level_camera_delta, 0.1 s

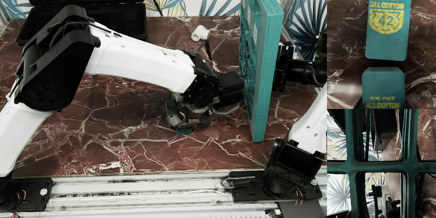R 236 426 487, -91 17 39, 15 98 -9, 50. L 56 541 396, -8 91 41, 99 3 13, 38. Camera 563, 1 78 62, 100 -1 0

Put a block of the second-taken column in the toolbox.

R502514492508490485457 L494424501500500499487
